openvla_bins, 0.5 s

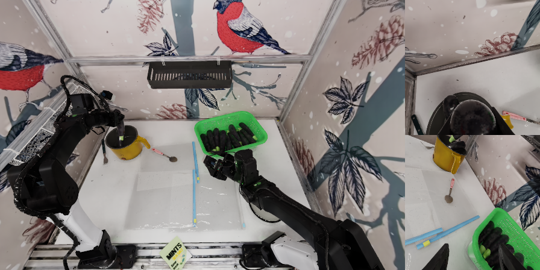R 35 102 696, -67 -27 69, 42 -91 5, 55. L -403 -91 795, 21 -21 95, 97 18 -17, 37. Camera 795, -1 -64 -77

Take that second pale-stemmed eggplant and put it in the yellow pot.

128 128 128 162 153 97 153 128 156 170 94 121 132 93
